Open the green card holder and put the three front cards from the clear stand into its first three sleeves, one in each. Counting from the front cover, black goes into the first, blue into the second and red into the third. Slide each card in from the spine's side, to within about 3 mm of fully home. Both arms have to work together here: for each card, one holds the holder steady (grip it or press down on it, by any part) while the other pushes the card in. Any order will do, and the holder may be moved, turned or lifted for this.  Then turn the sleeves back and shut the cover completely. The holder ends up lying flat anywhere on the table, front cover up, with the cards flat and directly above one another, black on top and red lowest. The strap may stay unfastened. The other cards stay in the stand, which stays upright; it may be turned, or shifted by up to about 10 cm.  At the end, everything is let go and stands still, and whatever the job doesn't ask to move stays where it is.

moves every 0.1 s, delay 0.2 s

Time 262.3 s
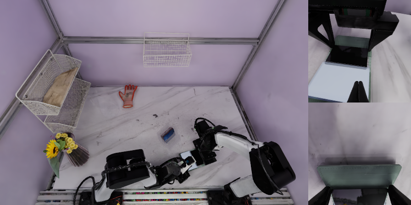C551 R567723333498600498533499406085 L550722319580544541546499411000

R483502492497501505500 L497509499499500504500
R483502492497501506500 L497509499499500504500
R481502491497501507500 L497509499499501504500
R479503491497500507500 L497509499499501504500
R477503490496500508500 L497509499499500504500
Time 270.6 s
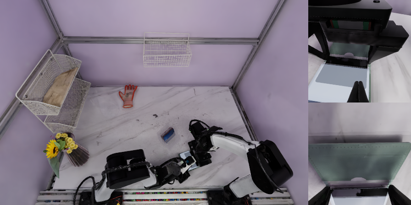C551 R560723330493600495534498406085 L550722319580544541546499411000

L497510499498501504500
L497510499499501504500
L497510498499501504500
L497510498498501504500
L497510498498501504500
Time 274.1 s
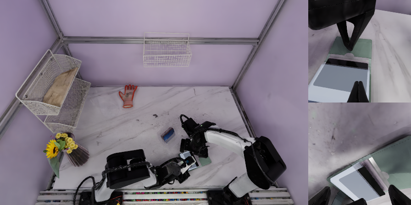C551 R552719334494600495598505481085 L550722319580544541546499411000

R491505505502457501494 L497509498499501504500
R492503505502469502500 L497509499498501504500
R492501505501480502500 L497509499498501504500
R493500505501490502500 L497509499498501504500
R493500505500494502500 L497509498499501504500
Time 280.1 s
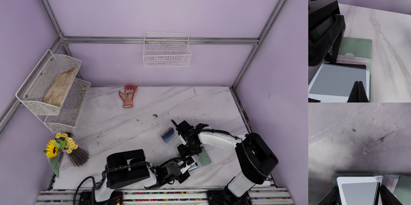C551 R547723334495600496594506535058 L550722319580544541546499411000

R499499501500501499495 L497509499498501504500
R499500501500501500495 L497509499498501504500
R499500501500500500507 L497509498499501504500
L497509497499501504500
L497509498498501504500
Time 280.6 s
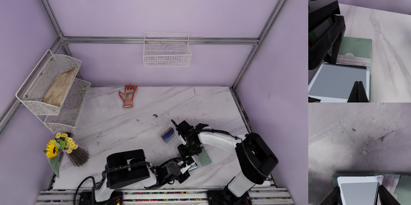C551 R547723334495600496594506534056 L550722319580544541546499411000

L497509499498501504500
L497509499499501504500
L497509498499501504500
L494495496498500504500
L490482495498499504500
L486469494499499504500
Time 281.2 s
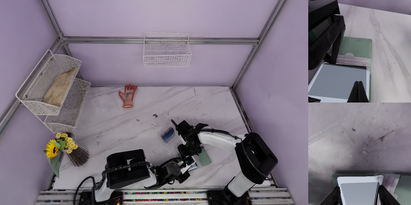C551 R547723334496600495594506533056 L550722319580544541546499411000

L487457493499498501500
L495459498501498496500
L509453504503497488500
L517446508505497481500
L517446507505497479500
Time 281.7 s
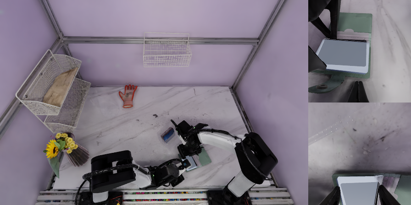C551 R547723334496600495594506534056 L539726314568563537545504411000

L515447506505497479500
L515448506506498479500
L516449506506498479500
L516450506506498479500
L515451506505498480500
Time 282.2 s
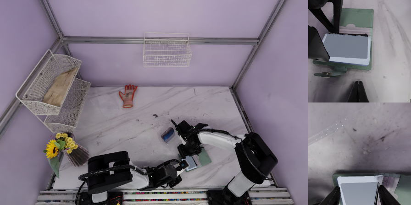C551 R547723334496600495594506534056 L536726313568563538546504411000

L517451506505498480500
L519451507505498480500
L522451507505498480500
L522451508505498480500
L522451508505498480500
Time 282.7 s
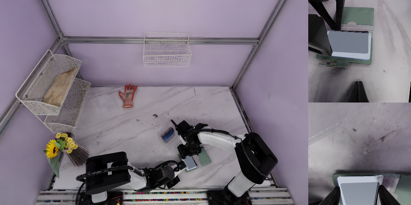C551 R547723334496600495594506534056 L534726312568562538546504411000

L522451508505498480500
L523451508505499480500
L523454507505499481500
L521460507504499483500
L519467506504499485500
L517473505503500488500
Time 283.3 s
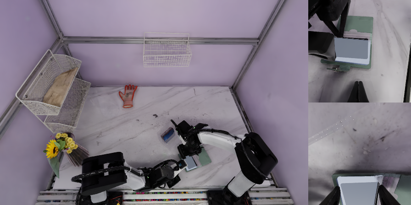C551 R547723334496600495594506534056 L536720313572557540547502412000

L514478504503500490500
L510484502502500492500
L506489501501500495500
L502495501
hold
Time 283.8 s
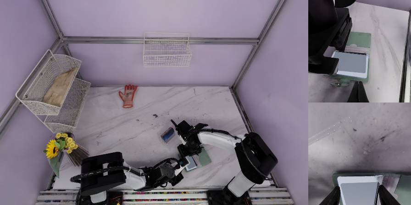C551 R547723334496600495594506534056 L540714314577549542548500412000

hold
hold
hold
L509506501500500501506
L519511503
L525518504
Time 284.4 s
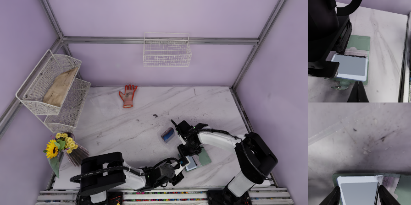C551 R547723334496600495594506534056 L541713315577548542548500412000

L523526503
L512528501499500503500
L504524500
L500522499
L499522499
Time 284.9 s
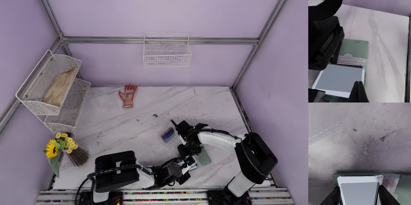C551 R547723334496600495594506534056 L549717316578547542547499412000

L498525499
L497526499
L496522498500500503500
L496517498
L495514498
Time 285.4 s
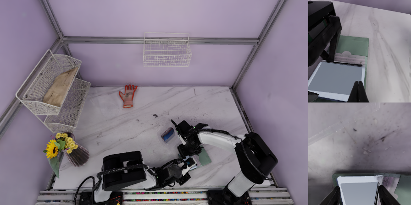C551 R547723334496600495594506534056 L550722316578546542548499412000

R500500499500500500509 L495516498499500504500
L494517498499500504500
L494517498499500505500
L494516498499500504500
L494513498499500504500
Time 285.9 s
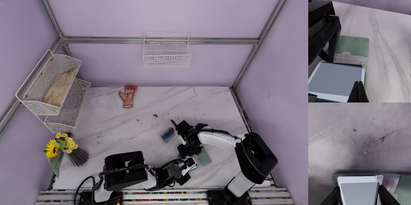C551 R547723334496600495594506534056 L550722316579545542548499412000

R501500500500500500514 L494512498499500504500
R501500500500500500508 L494512498499500505500
L494512498499500505500
R501498498 L494512498499500505500
R501498498 L494512498499500504500
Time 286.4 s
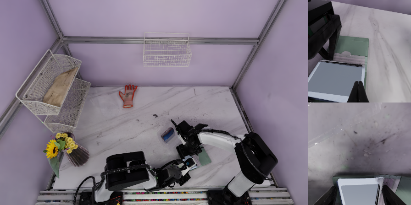C551 R547724334495600496594506534065 L550722316579545542548499412000

R501498499 L494511498499501504500
R501498499 L494511498499501505500
R502498496 L495511498499501505500
R503498493 L495511498499501505500
R503498494 L495510498499501505500
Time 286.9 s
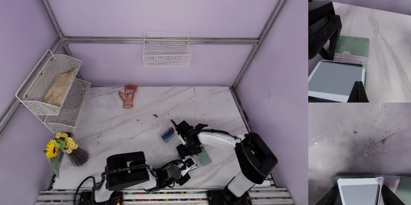C551 R547724334495600496594506534064 L550722316579544543548499412000

R504498492 L496510499499500504500
R503497491 L495509499499500504500
R503497491 L495509499499500504500
R501498493 L496509499499500504500
R500498495 L496509499499500504500
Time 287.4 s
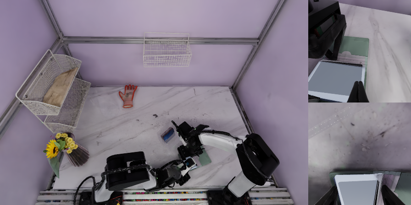C551 R548723332496600496594506534064 L550722316579544543548499412000

R500499496500501500495 L496509499499500504500
R500498497500501500495 L496509499499500504500
R500498497500501500492 L496509499499500504500
R500499497500500500494 L496509499499500504500
R501499498 L496509499499500504500
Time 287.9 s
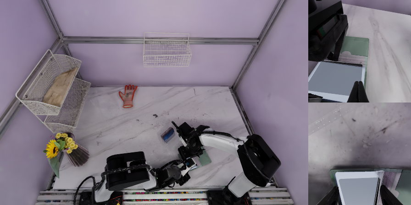C551 R548723332495600496594506534058 L550722316579544543548499412000

R501499498 L496509499499500504500
R501500498 L496509499499500504500
R502500498 L496509499499500504500
R502500499499500499495 L496509499499500504500
R501500499499500499506 L496509499499500504500
R501500499 L496509499499500504500
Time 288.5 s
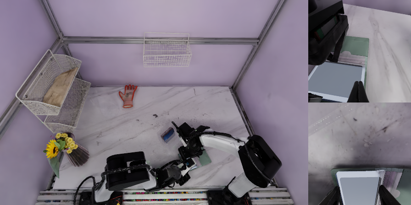C551 R548723331495600496594506534056 L550722316579544543548499412000

R501500498 L496509499499500504500
L496509499499500504500
L496509499499500504500
L496509499499500504500
L496509499499500504500
L496509499499500504500
L496509499499500504500
L496509499499500504500
L496509499499500504500
L496509499499500504500
L496509499499500504500
L496509499499500504500
L496509499499500504500
L496509499499500504500
L495509499499500504500
L496509499499500504500
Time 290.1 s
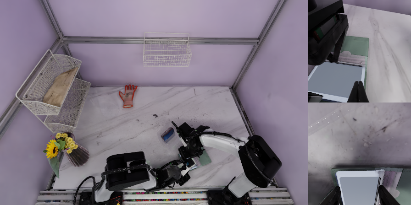C551 R548723331495600496594506534055 L550722316579544543548499412000

L497498499499500504500
L498488500499500504500
L499478500499500504500
L502468501
L506469502
L509470503501500494500
R499501503 L506470502502500490500
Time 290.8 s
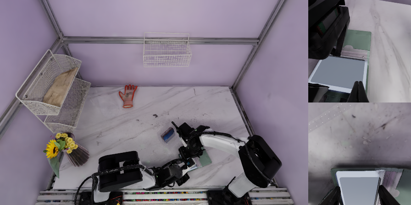C551 R548723331496600495594505533055 L546722315573555541548502412000

R499501503 L501469500502500489500
R498500504501500504500 L498464499503500486500
R497499505500500507500 L495464499503500486500
R497497507498500514500 L507457502504499483500
R496495507497501520500 L515457504504499482500
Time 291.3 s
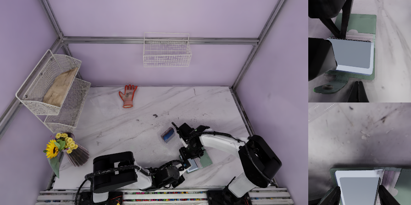C551 R549723329497600493594505534055 L539726313569561539547504412000

R497493508496501524500 L521457506504499482500
R496492507496500527500 L522457505504500482500
R494491508496499528500 L522457505504500482500
R493490508497499529500 L522457506504500482500
R494491508497499529500 L521458506504500482500
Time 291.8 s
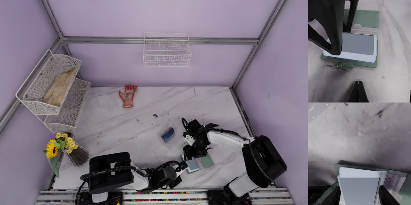C551 R551722329472594482590532528055 L537726313569561539547504412000

R493491508496498530500 L521458506504500483500
R493491507496498531500 L525467509504499484500
R494491506496498531500 L528478512504499485500
R495491506497498529500 L531486514503500488500
R495491506498498527500 L531492513503500490500
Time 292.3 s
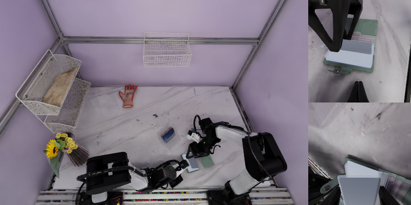C551 R552720330444578474576562521055 L540720313573555540547502412000

R495492506499498521500 L526491512502500492500
R495493506501499514500 L524488512503500492500
R495494506503499509500 L522488511503500492500
R496495507503500506500 L520491510502500493500
R495495506503501506500 L519491510502500493500
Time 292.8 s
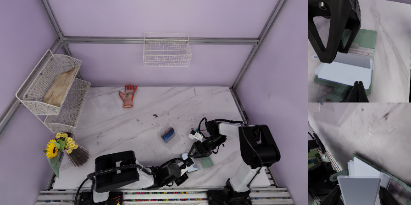C551 R552719330430564469562576518055 L546721315574554540547501412000

R494495506502501505500 L521489510503500493500
R494495505502502505500 L523487510503500492500
R494495505501502505500 L525486511503500491500
R494495504501502505500 L525484511503500491500
R494495503500502504500 L523484511503500491500
